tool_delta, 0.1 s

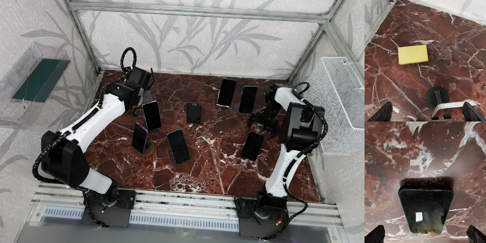R 373 841 486, -12 97 -22, 87 0 -49, 90. L -189 672 562, -19 73 65, 95 -2 31, 82. Camera 898, 1 84 55, 100 -1 0

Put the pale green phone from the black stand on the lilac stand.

R503498520501493498501 L500500500500500500499
